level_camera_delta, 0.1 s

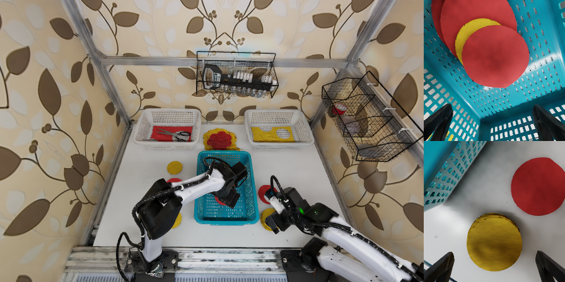R 268 829 256, -22 93 31, 81 0 58, 93. L 44 824 334, -1 99 10, 85 6 -52, 92. Camera 900, 0 79 62, 100 0 0

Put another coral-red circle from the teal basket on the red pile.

R500496500500500500501 L504520506502502502501
